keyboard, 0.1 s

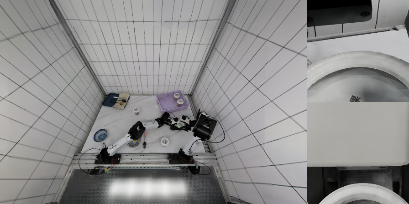R 267 832 403, -77 62 17, 30 11 95, 70. L 261 868 403, 93 17 -31, -31 -2 -95, 54. Camera 901, 0 77 64, 100 0 0

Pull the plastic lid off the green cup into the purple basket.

R> a1 r3 w1 k2 j1 x5 L> a1 w1 x5
